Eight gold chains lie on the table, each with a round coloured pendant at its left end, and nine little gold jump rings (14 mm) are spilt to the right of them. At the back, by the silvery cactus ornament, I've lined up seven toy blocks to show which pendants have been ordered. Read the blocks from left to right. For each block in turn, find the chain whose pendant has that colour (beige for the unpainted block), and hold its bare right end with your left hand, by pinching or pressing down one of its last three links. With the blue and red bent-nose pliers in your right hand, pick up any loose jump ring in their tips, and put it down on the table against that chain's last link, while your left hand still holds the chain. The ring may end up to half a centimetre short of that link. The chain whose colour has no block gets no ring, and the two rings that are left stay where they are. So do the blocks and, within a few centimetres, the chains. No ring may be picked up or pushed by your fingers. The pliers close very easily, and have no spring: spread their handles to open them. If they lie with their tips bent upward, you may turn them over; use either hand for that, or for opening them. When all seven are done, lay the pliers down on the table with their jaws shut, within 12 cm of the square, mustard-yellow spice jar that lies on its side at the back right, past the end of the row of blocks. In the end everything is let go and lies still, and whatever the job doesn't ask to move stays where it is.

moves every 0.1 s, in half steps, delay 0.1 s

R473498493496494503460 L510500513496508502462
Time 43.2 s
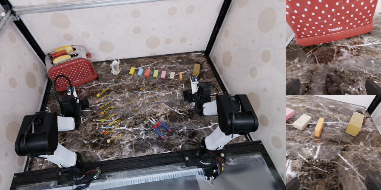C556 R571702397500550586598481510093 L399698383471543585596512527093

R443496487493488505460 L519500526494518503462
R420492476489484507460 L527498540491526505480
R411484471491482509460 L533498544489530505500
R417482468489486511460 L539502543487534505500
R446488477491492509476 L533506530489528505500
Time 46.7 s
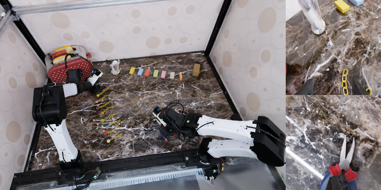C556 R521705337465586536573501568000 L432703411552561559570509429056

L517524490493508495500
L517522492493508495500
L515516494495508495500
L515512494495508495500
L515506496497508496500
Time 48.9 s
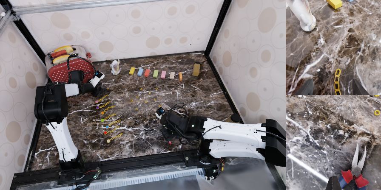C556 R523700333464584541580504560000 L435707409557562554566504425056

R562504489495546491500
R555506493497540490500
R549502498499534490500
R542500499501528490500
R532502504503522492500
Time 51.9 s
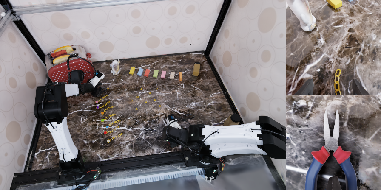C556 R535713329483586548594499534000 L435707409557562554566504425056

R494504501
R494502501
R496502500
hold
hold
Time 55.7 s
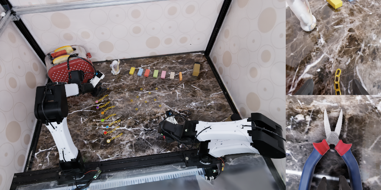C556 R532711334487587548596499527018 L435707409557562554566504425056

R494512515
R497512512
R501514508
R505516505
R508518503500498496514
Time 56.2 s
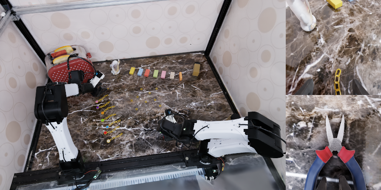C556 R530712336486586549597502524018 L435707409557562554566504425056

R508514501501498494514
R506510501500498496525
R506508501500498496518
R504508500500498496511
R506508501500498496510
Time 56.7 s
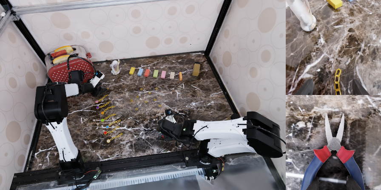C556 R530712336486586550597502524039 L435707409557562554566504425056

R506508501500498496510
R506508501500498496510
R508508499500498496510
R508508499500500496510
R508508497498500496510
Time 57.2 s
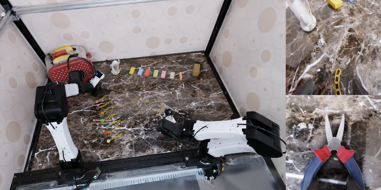C556 R530712337485585551597502525039 L435707409557562554566504425056

R509506495498500496509
R509506495497500496509
R509506495497500496510
R509506495496500498510
R506506497498500498509
R506506497498500498509
R507504495496500498509
R507504495496500498510
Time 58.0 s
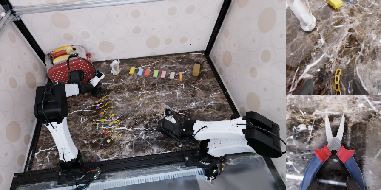C556 R530713337485584551597502525039 L435707409557562554566504425056

R507504495496500498510
R500494498500500504509
R494482499503500510509
R490472503504500515509
R481462506508500519509
R477464509508500519509
R474468513510500517509
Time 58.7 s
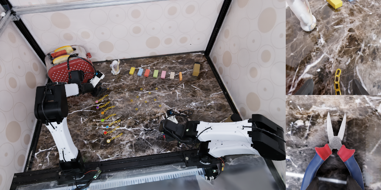C556 R532712335484585550597504525040 L435707409557562554566504425056

R472470515510500515508
R472470517510502515508
R472472517510502515508
R472472517510502515508
R472472517510502515508
R474472515510502513507
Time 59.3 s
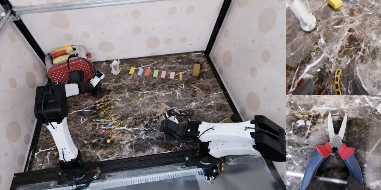C556 R532711335482585550597505525044 L435707409557562554566504425056

R478478513507502509500
R486482512505502507500
R489486509503502504500
R496494503
hold
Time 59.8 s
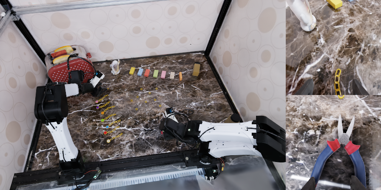C556 R528708337478582553596510525049 L435707409557562554566504425056

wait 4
R502502498
R502502498
R502502498
R504502498
R504502498
R503492504503498504491
R501480510507498511491
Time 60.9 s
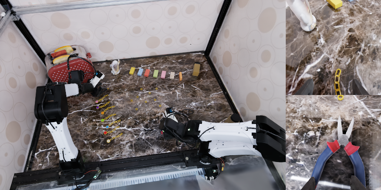C556 R528708337478582553596510525047 L435707409557562554566504425056

R517478524509496511489
R534484534511494505493
R545504532507492495500
R540518523503486488500
R524534505494484485500
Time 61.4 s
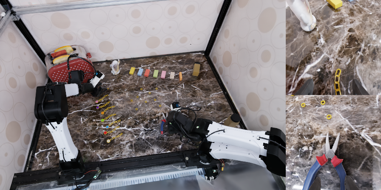C556 R534703344477577560597513521034 L435707409557562554566504425056

R511544491490482485500
R498538484489484489500
R496538481489488489500
R496534481491490491500
R496530483491492493500
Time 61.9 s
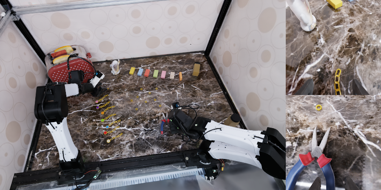C556 R538708345483582555597504524034 L435707409557562554566504425056

R498528486493494495500
R498524486495496495500
R498522486494496497500
R500524486493496495500
R501520490494498497500
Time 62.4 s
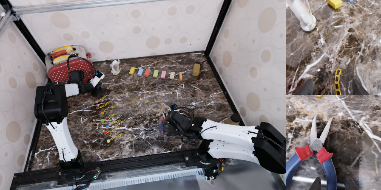C556 R538711343486585551597500526034 L435707409557562554566504425056

R501516492
R497510494
R497508494
R497508494
R497510494
R497510494
R499508494
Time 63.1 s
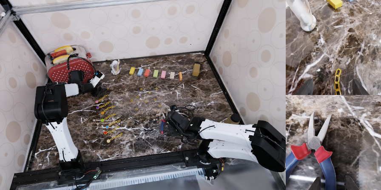C556 R538713342487586550597499526034 L435707409557562554566504425056

R498504496
R498502498
hold
hold
hold
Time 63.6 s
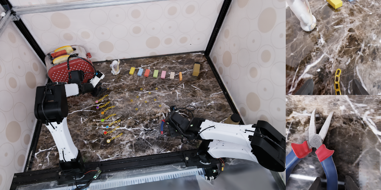C556 R538714342486586549596500526034 L435707409557562554566504425056

hold
R502500500500500498487
R502500500500500498487
R502500500500500498493
hold
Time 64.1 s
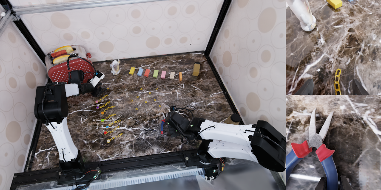C556 R538714342486586549596501527022 L435707409557562554566504425056

hold
hold
R502500500500500498490
R502500500500500498490
R502500500500500500494
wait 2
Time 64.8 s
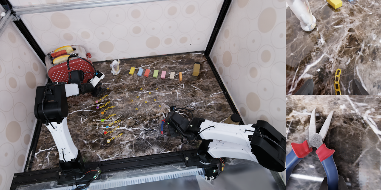C556 R538714341486586549596500527014 L435707409557562554566504425056

hold
R500498500502500500487
R500498500502500500487
R493484505505500507488
R489470509510500513490
R482460512514500520490
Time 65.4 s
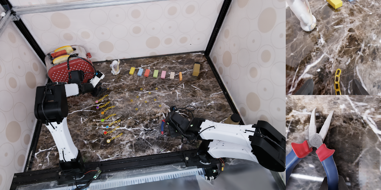C556 R538713341486586549596501527013 L435707409557562554566504425056

R478454515517500524490
R482466512512500518490
R487480510509500511490
R489488507505500507490
R489490507503500504490
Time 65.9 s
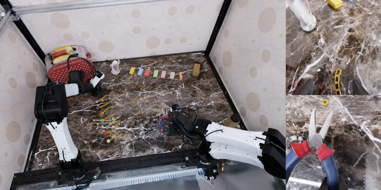C556 R536708342479581554596507527013 L435707409557562554566504425056

R489490509505500505490
R489490509505500507490
R489488509505500507490
R489488509505500507490
R491490507503500504490
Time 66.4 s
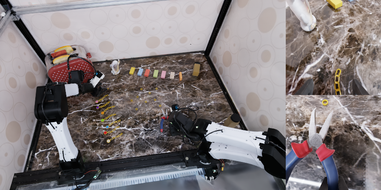C556 R536708342478581554596507527013 L435707409557562554566504425056

R493492505
R495494505
R496494503
R498496504
R498496502
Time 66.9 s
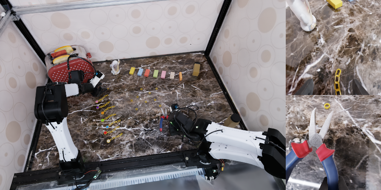C556 R535708343477580555596509527013 L435707409557562554566504425056

hold
hold
hold
hold
hold
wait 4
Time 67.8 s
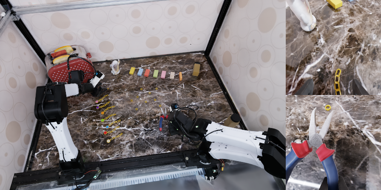C556 R535707343477580555596509527013 L435707409557562554566504425056

hold
R485496506500490498537
R468490512502482498537
R443486523502466498527
R428492526502452496500
R422502529501444494500
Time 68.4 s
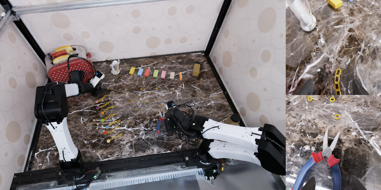C556 R529704347473579555593507535049 L435707409557562554566504425056

R416506530501438494500
R416514528503438494500
R422518525502440496500
R440518515502450498500
R452518512502458500500
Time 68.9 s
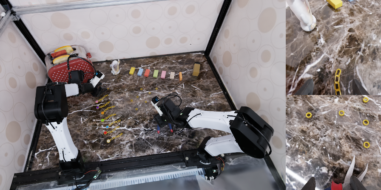C556 R515706355462580547578501562049 L435707409557562554566504425056

R461518507500462500500
R467520504498468500500
R480524496494476497500
R492526487492484497500
R502530484490490497500
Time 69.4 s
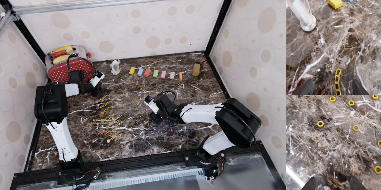C556 R509708359456579543567497574049 L435707409557562554566504425056

R506534483488492497500
R506536481486494496500
R509538479484496496500
R509532479486496496500
R508524481488496499500
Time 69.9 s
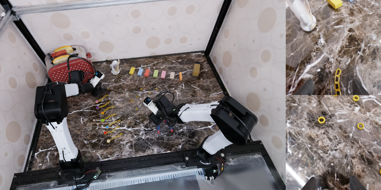C556 R509711359457581541565496576049 L435707409557562554566504425056

R508520483490496499500
R508520483490496499500
R508520483490496499500
R508520483490496499500
R508520483490496499500
R508518483492498497500
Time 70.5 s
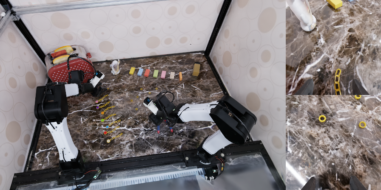C556 R509711358457581539565498576049 L435707409557562554566504425056

R508516485492498497500
R507512489
R505508493
R507506495
R506504497
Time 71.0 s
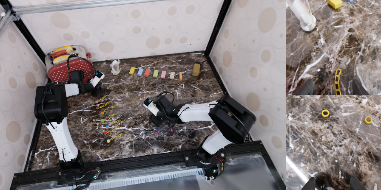C556 R509713357456582536564500577049 L435707409557562554566504425056

R504504498
hold
hold
hold
R497482506505500505491
R493462509511500509491
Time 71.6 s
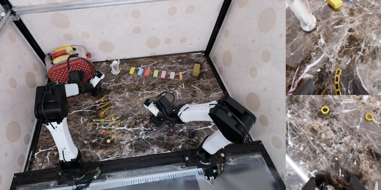C556 R510713356457583535564500577047 L435707409557562554566504425056

R489442511514500514489
R484424514520500521493
R495436505512508516500
R507456493505516511500
R527474479493530505500
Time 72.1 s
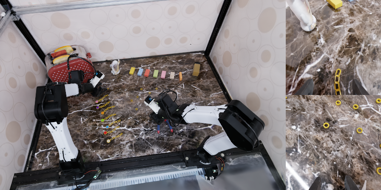C556 R509705357451577541564500576034 L435707409557562554566504425056

R540480469488540503500
R549482464486548500500
R557486465486552500500
R565498465486554496500
R573506466487556494500
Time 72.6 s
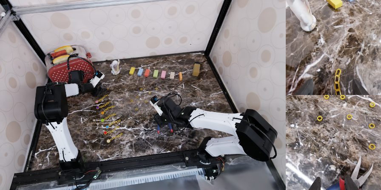C556 R515702351459580545579506561034 L435707409557562554566504425056

R577512467489556491500
R580512469491558489500
R578514473493554487500
R575514479498550486500
R558508487501538488500
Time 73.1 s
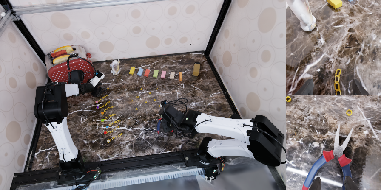C556 R527705344478586547593504536034 L435707409557562554566504425056

R539514495503526492500
R522518503506516497500
R511520505506510499500
R503516508508506501500
R495508511509504505500
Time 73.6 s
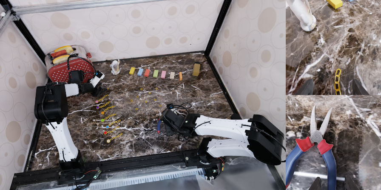C556 R534710341489588546597499525034 L435707409557562554566504425056

R492506513509504505500
R492506513509504505500
R492502513510504503500
R493502511509504505500
R495502511510504503500
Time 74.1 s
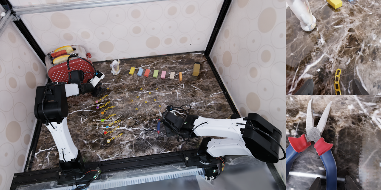C556 R534714341489588546597499524034 L435707409557562554566504425056

R495500511508504503500
R497496512508504503500
R499496508506504501500
R501496506506504501500
R501494506506504501500
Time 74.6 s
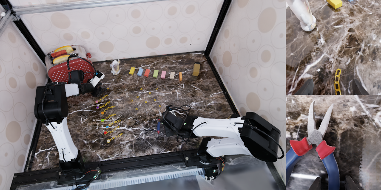C556 R533714342488587547597501524034 L435707409557562554566504425056

R501494506506504501500
R501496506506504501500
R500496504
R498496504
R498496502
R498496502
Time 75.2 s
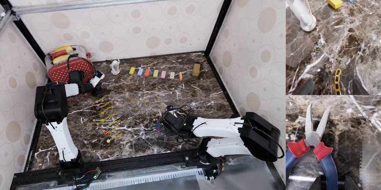C556 R534714343489586549598500522034 L435707409557562554566504425056

hold
hold
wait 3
R496498500500494500500
R496498500500490500500
R496500500500490500487
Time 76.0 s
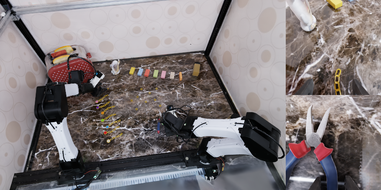C556 R533714343488586550597500522034 L435707409557562554566504425056

R498502498498492500487
R500506496496494500493
R500506496496496500500
R500506496
R500504498
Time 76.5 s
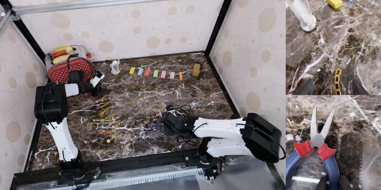C556 R533713343487585550597500526021 L435707409557562554566504425056

R500502498498498500490
R500502498498498500490
R500500500500500500495
hold
hold
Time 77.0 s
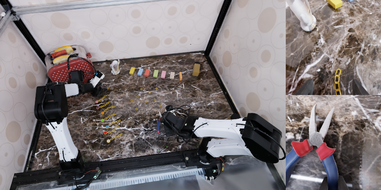C556 R533714343486586549596500527014 L435707409557562554566504425056

hold
R500500500500500500487
R500498500500500500487
R494484503503500506487
R489472507508500513490
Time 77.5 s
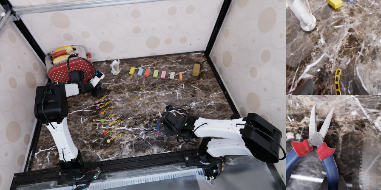C556 R533714342486586549596500527013 L435707409557562554566504425056

R485460510512500518490
R482454514514502520490
R486466512510502513490
R491480509507502509490
R493488507503502504490
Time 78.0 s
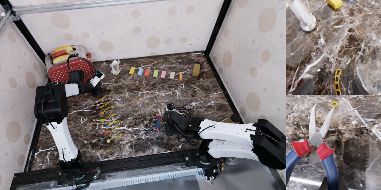C556 R531709343479582553596507527013 L435707409557562554566504425056

R493488507
R493488507503502504490
R491488507503502504490
R491488507505502505490
R491488507505500505490
R493488509503502504490
R493488509503502504490
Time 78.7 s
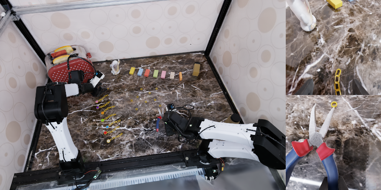C556 R531709343479582553596507527013 L435707409557562554566504425056

R493490507
R493490507
R493490507
R495492505
R498494504
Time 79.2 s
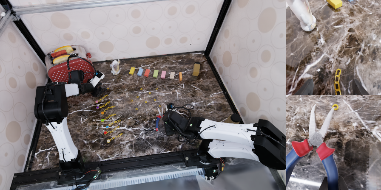C556 R530708344477581554596509527013 L435707409557562554566504425056

hold
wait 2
R493498505500492496490
R483494508499482494490
R468490516499468492490
R456492517497456490490
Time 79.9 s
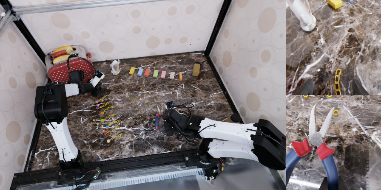C556 R529706346477581555595508529013 L435707409557562554566504425056

R449496518497446490490
R446498516495442489490
R444502517497438490490
R444504517497436490490
R443510519499434492490
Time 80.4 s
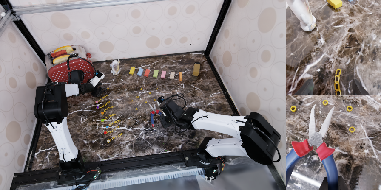C556 R523704352471583548586501551013 L435707409557562554566504425056

R445512520499434494490
R447516520498434496490
R449518520500436498490
R457514507500448500490
R462512501500452502490
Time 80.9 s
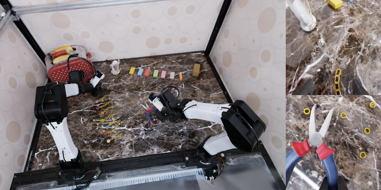C556 R517706360464585538567495574013 L435707409557562554566504425056

R466512500498456504490
R470512498498466504490
R477518491494474503490
R482522480490480503490
R485526478488484503490
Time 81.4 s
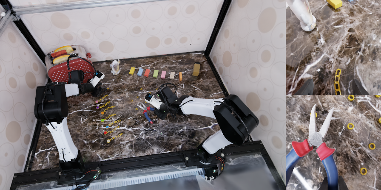C556 R514707363460585534555492583013 L435707409557562554566504425056

R489526476488488501490
R489526476488488501490
R491528477486490500490
R488524478488490503490
R488518478488490503490
